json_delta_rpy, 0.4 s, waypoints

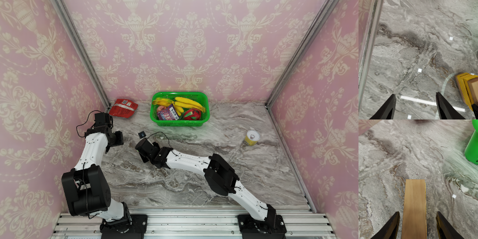R 343 236 78, 64 39 -66, 53 -85 1, 52. L 352 395 137, 41 11 -90, 24 -97 -1, 54. Camera -109 58 897, 62 0 -78, 0 -100 0

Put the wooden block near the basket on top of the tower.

{"right": {"position": {"x": 13.9, "y": -97.7, "z": 77.1}, "rotation": {"roll": 1.4, "pitch": -1.1, "yaw": 10.3}, "grip": 0.56}}
